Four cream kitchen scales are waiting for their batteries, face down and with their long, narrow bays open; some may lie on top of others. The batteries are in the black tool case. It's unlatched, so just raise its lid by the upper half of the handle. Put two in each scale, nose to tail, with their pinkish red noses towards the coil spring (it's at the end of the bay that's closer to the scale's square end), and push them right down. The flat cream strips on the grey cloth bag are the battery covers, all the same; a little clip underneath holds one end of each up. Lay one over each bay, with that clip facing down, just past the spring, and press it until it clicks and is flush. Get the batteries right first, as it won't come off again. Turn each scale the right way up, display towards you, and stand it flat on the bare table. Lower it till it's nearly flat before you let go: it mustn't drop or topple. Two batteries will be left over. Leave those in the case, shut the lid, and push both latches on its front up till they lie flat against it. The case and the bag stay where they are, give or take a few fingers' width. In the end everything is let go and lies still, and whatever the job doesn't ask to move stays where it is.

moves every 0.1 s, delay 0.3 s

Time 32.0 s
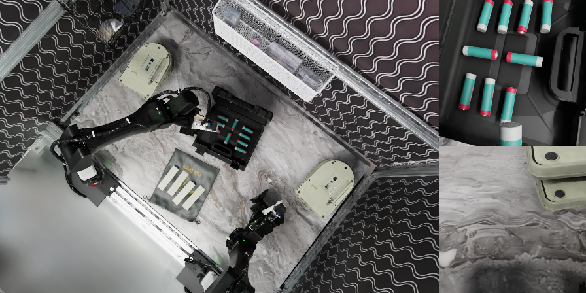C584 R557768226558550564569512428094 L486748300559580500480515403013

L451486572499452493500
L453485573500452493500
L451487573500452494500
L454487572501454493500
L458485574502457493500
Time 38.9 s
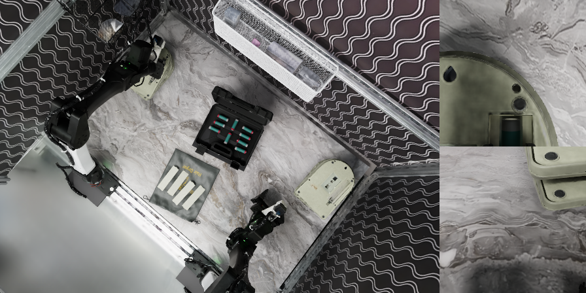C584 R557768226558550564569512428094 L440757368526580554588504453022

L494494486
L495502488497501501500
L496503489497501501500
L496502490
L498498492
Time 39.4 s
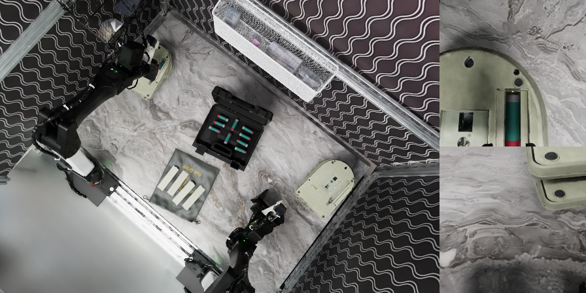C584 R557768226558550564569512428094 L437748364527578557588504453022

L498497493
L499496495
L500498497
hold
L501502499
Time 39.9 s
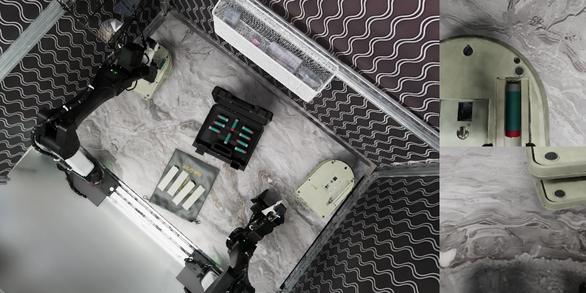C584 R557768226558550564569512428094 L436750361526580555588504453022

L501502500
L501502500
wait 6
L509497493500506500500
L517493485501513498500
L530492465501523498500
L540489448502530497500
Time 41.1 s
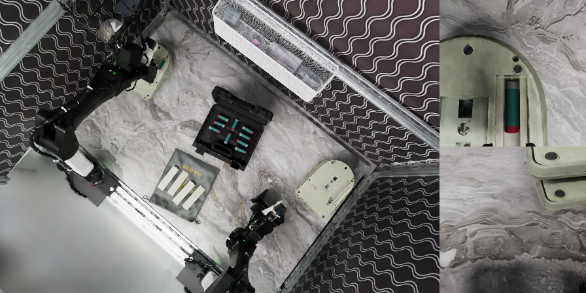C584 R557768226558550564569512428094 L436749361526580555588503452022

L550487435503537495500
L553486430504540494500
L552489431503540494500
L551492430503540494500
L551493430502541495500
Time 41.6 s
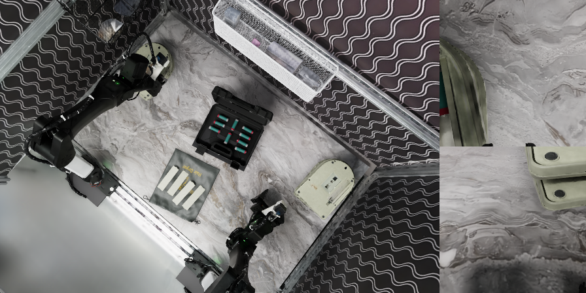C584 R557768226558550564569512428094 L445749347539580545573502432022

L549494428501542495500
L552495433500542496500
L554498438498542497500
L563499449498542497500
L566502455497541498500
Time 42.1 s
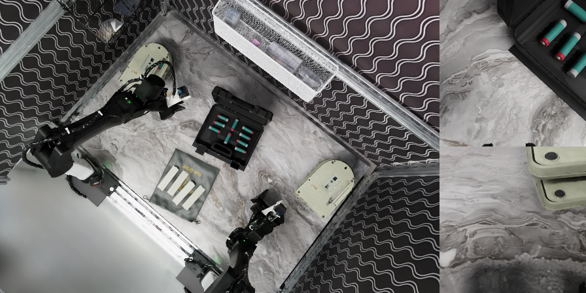C584 R557768226558550564569512428094 L467748316561578516525500403022

L572501465500538496500
L576499471503535492500
L566511477503528492500
L554524480502521493500
L535541480499514499500
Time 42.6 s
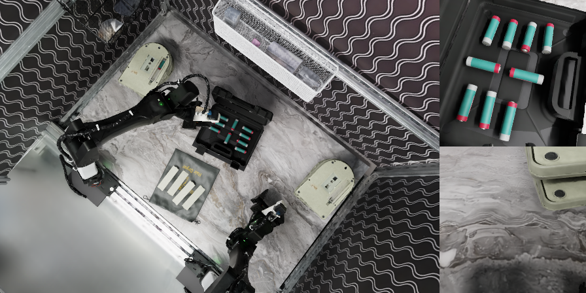C584 R557768226558550564569512428094 L495747300565574485476502403022

L526549481497510502500
L520540482497506502500
L519529483498505500500
L510523487497503501500
L506521491496502502500
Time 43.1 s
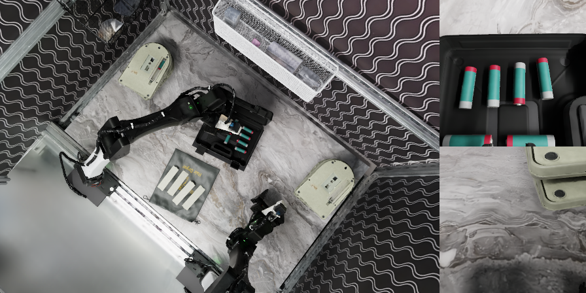C584 R557768226558550564569512428094 L513758293564572473456506411022

L502518494496501503500
L501517495496501503500
L501515495496501503500
L501512496496501502500
L500509496497501502500
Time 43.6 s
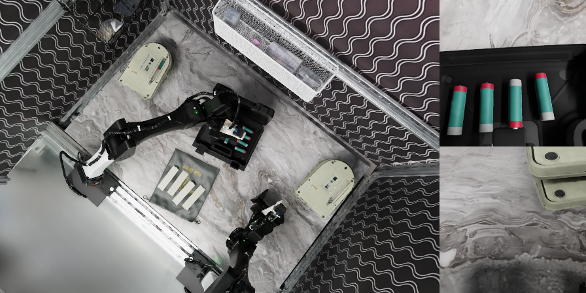C584 R557768226558550564569512428094 L517761290564571472453507412022

L500504497
L501498499
L502494500
L502495500
hold
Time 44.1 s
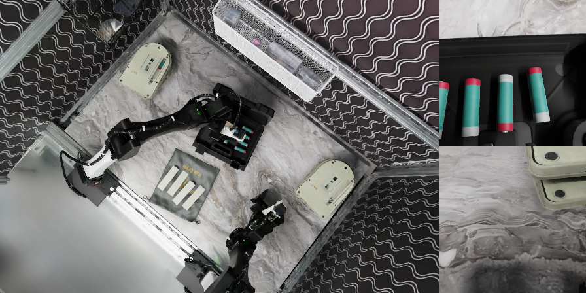C584 R557768226558550564569512428094 L517766289561572469452503413022

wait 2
L507504500
L514510499501499499500
L517515498
L516518497
L514519496
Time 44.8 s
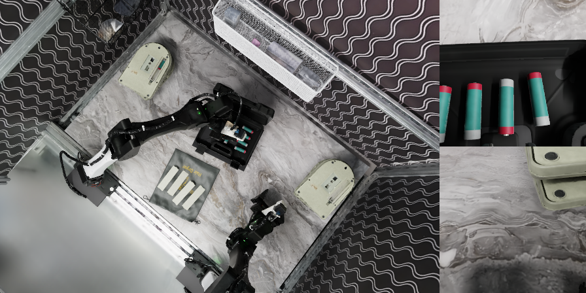C584 R557768226558550564569512428094 L518765289562572468452503412022

L513518498
L512516498
L512515497502499499500
L509511498
L507508500
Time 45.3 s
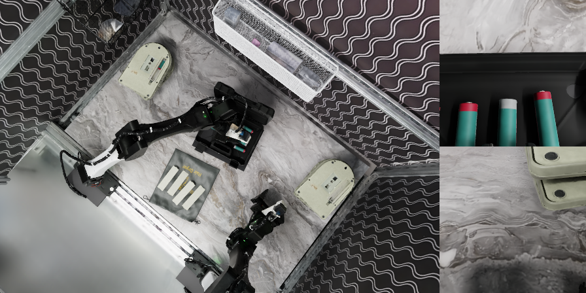C584 R557768226558550564569512428094 L522770287562571467452502412022

L505505503
L504503504503499500500
L504504503503499500500
L502506503
L500507502502499501494
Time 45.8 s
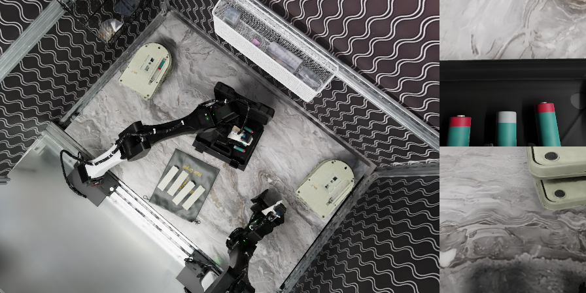C584 R557768226558550564569512428094 L524772285562571467451501413022

L500506501502499501494
L500504500501500500489
L500503500501500500491
L499503500500500500492
L499502500500500500495
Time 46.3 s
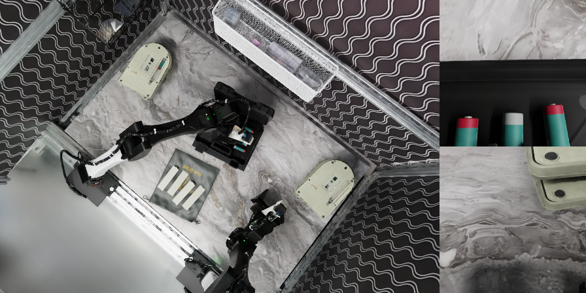C584 R557768226558550564569512428094 L525773286563571469452503412015

L498502499499500501495
L498502499499500501504
L498502499
L498502499
L498502499
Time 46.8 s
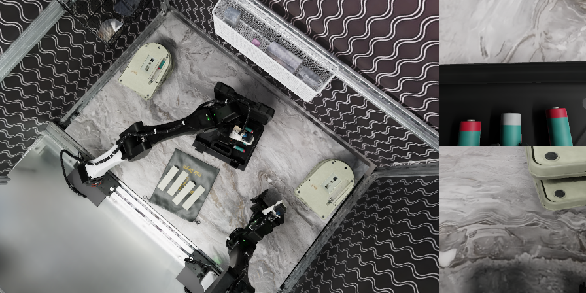C584 R557768226558550564569512428094 L526773287563571470453505412013

L498502499
L498502499
L497502499
L498502499
L498502499
L498502499
L498502499
L498502499
L498502500
L500494500501500499500
L501486501502500498500
L504472502503500494500
L507459502504499491500
L504442498505497489500
L504425494506495487500
L493409506507488485500
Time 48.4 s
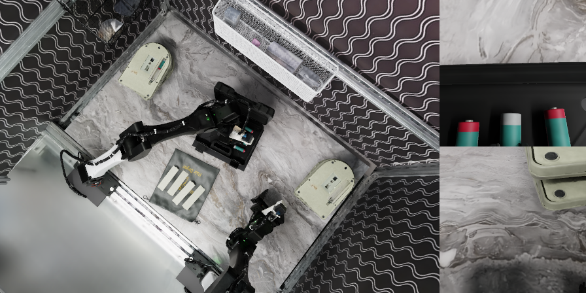C584 R557768226558550564569512428094 L526773286563571469452504412013

L487396521508481483500
L466412536506473487500
L453433546504468491500
L439457554502463496500
L435470556501462498500
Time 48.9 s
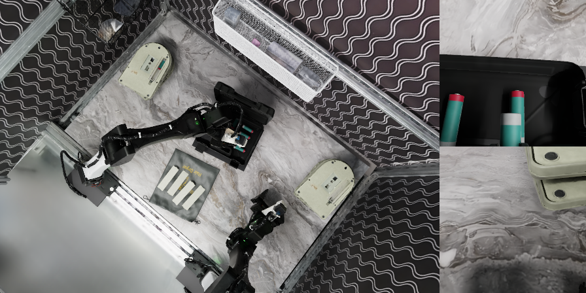C584 R557768226558550564569512428094 L516760283565572477462504408013

L436472554501462498500
L438468551502462498500
L441465554503463497500
L442466557504463498500
L443471563504462499500
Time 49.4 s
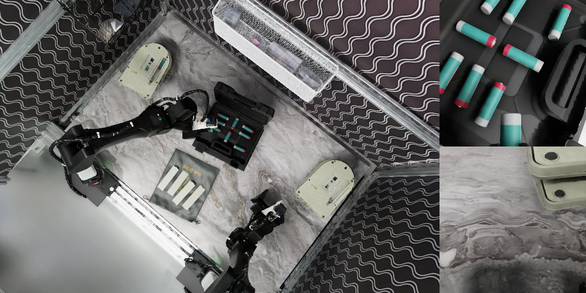C584 R557768226558550564569512428094 L485757298561580502505499400013

L444475566503462501500
L445477568503462502500
L445477569503463502500
L450471572505465500500
L456466577507466499500
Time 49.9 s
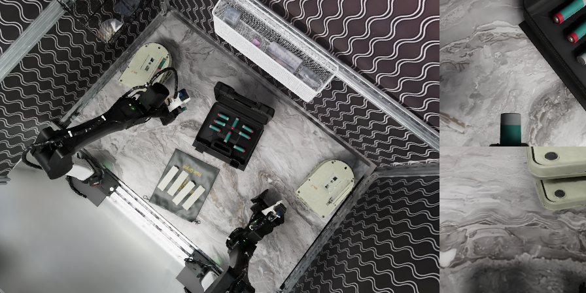C584 R557768226558550564569512428094 L460755318547584526550499413013

L464472572508472498500
L468481565507476499500
L475490547506484499500
L482493536506489499500
L492487525507494498500
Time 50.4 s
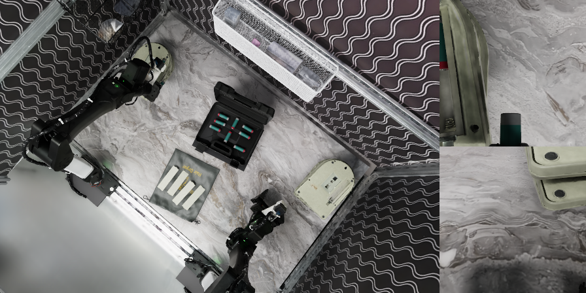C584 R557768226558550564569512428094 L439752343528587540581501441013

L498482521508496498500
L502481519508498497500
L502481518508498497500
L502481518508498497500
L502481518508498497500
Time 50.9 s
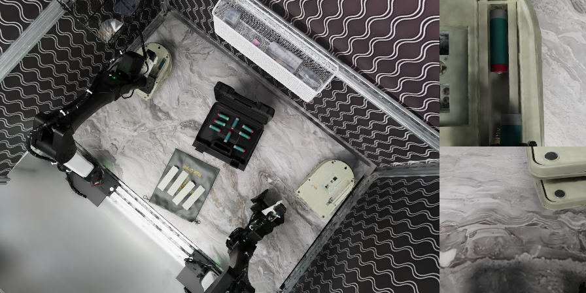C584 R557768226558550564569512428094 L432756349521589541587502450013

L502481517508498497500
L503484514507499498500
L502489509505499498500
L501493504
L500496501
L500497499
L500498499
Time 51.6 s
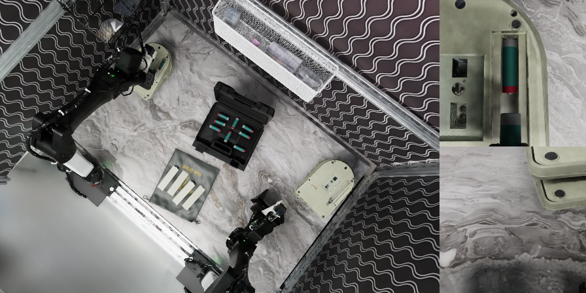C584 R557768226558550564569512428094 L432752353522585547588504452013

L500498499
L500498499
L500498499
L500498499
L500498499
L500498499
L500498499
hold
L501504502
L502509505501500499500
L502513505
L501518504
L499525501498500501500
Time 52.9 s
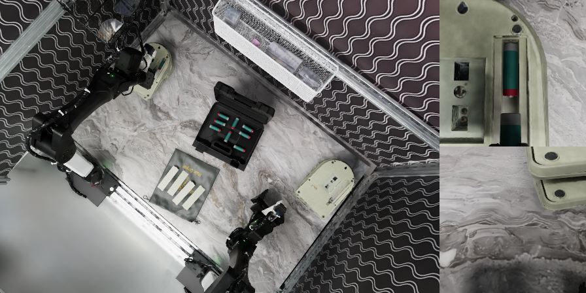C584 R557768226558550564569512428094 L433751354523585548588504452013

L498528498496500502500
L498526498496500503500
L498525498495500503500
L498524498495500503500
L498523497495500503500
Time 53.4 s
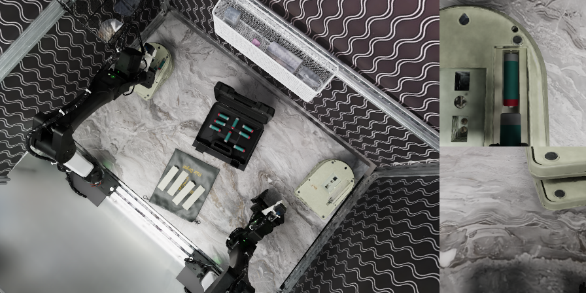C584 R557768226558550564569512428094 L433751356524583551588504453013

L498521498496500502500
L498521498496500502500
L498519497496500502500
L498513497497500502500
L499505499
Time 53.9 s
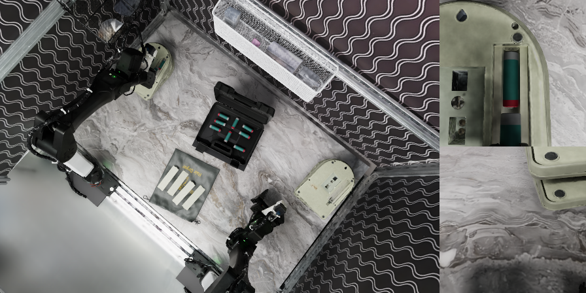C584 R557768226558550564569512428094 L433754356524583550588504453013

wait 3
L501500501
L502500502
L503499504
L504499506
L504496506
L503496505
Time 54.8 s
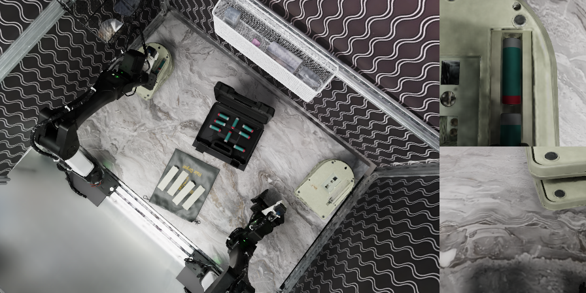C584 R557768226558550564569512428094 L433758355522585547588504453013

L502495503501500499514
L502496503501500499509
L502496503501500500505
L502496503
L502496503
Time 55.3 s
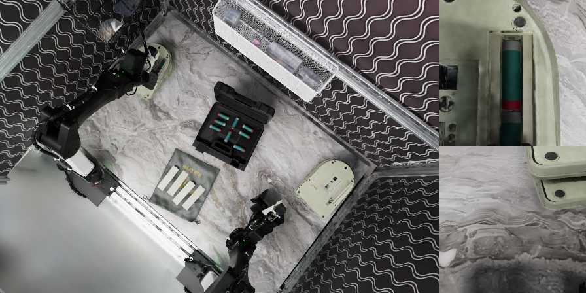C584 R557768226558550564569512428094 L433759356522585547588504453017

L501496503
L500490501
L499485499
L497486494
L494488488
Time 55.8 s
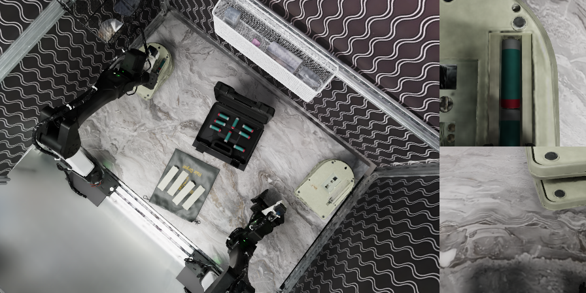C584 R557768226558550564569512428094 L433759356522586547588504452021

L495489489
L495489490
L496493490
L496496490
L496496490
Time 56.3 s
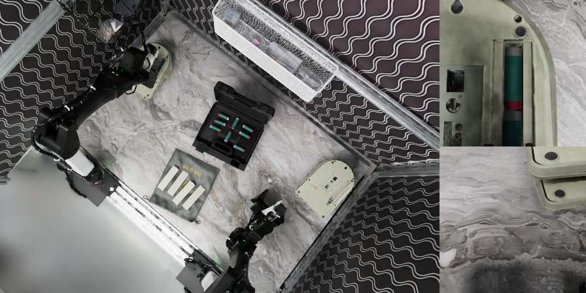C584 R557768226558550564569512428094 L433756356522585548588504453021

L496496490
L497497492
L499498495
L500500497
L500502498
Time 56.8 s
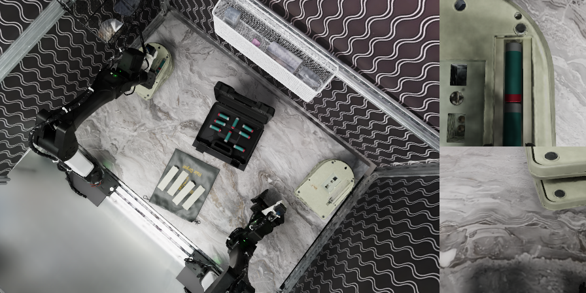C584 R557768226558550564569512428094 L433755355522585548588504453021

hold
hold
hold
hold
hold
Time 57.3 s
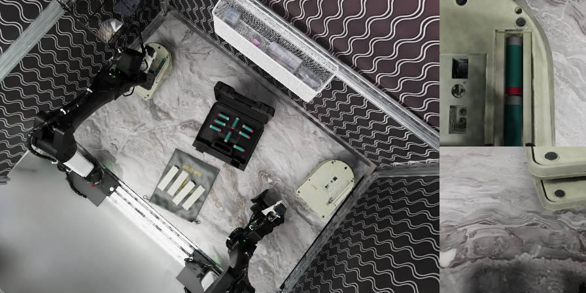C584 R557768226558550564569512428094 L432754354522585548588504453021

L501500500
L502499501500501499494
L503498503501501498494
L503501502501501498489
L504505501501501498491
L503508501501501498493
L504509501501501498495
L503509501
L503511500500501499500
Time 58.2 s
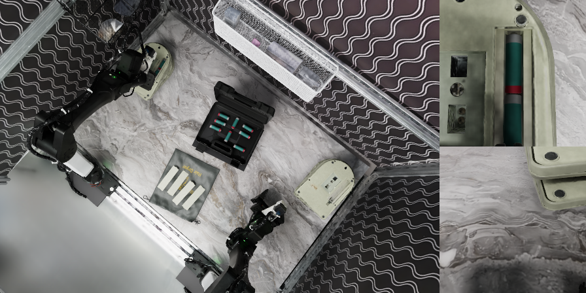C584 R557768226558550564569512428094 L432755354521585548588504453006

L503508500
L502508499
L501508499499501500504
L501508499
L501508498
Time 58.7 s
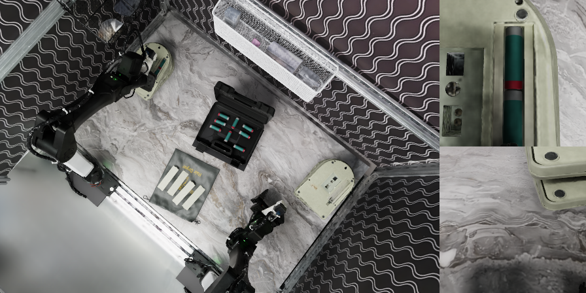C584 R557768226558550564569512428094 L432757354522584549588504453000

L501508498
L501508498
L500508498
L500507498
L500507498
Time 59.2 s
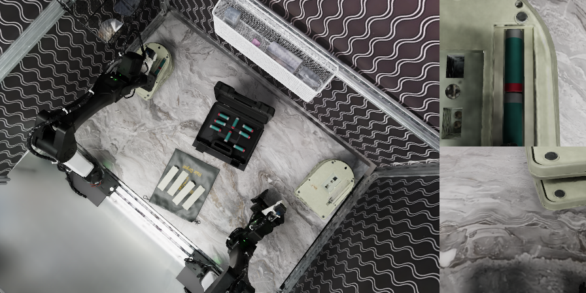C584 R557768226558550564569512428094 L432757354523584550588504453000

L500507498
L499507498
L499506498
L499506498
L500505498
L499505498
L499505498
L499504498
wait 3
